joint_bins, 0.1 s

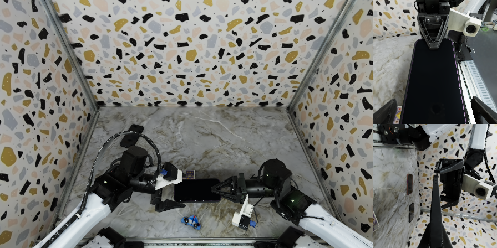R joints 37 48 29 3 -52 -103, 131 -41 257, 2 99 -16, -3 16 99, 8. L joints -31 52 45 -33 52 36, 135 67 251, -1 -92 -39, -100 3 -5, 91. Camera -138 62 889, 65 -1 -76, 0 -100 1

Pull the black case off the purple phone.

129 127 128 128 130 129 0 128 128 132 124 128 128 254
